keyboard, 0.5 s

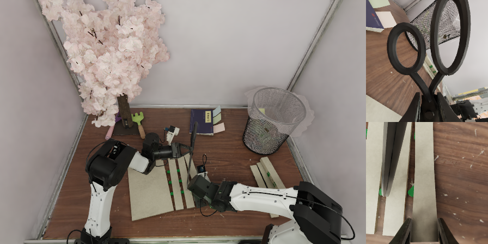R 99 840 347, -13 87 48, 97 0 26, 32. L 50 780 524, 98 10 19, 18 -88 -45, 22. Camera 888, 2 75 66, 100 -2 0

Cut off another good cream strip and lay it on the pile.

R> a1 x32 L> f1 s1 x22
